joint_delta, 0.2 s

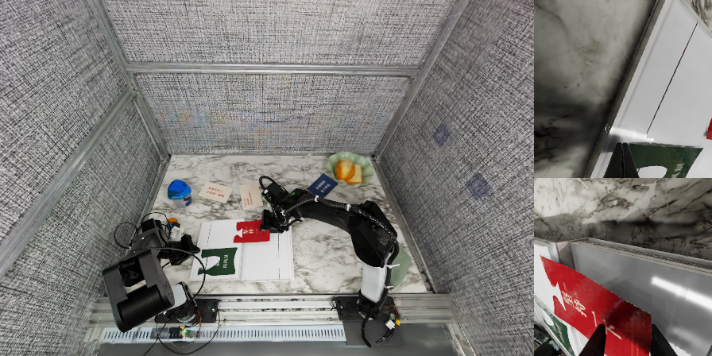R joints 46 111 81 -42 -17 50, 266 36 66, 2 41 -91, -3 -91 -41, 35. L joints 30 75 30 -43 35 1, 199 305 28, 30 -50 -81, 36 -73 58, 0. Camera -141 52 868, 64 -2 -77, -2 -100 2

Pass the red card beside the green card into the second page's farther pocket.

R514520533489498521501 L499504490487490499500
